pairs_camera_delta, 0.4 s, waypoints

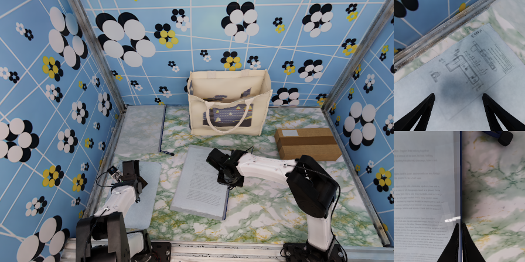R 145 217 920, 11 41 90, 97 16 -19, 5. L -293 251 906, -39 26 89, 64 -62 46, 83. Camera 893, -4 -61 -79

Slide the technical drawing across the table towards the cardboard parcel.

R: position x=-2 y=-20 z=-27 rotation rx=+0.4 ry=-1.0 rz=+0.1 grip=-5 | L: position x=+1 y=+4 z=+6 rotation rx=+0.4 ry=+0.2 rz=-0.2 grip=+1
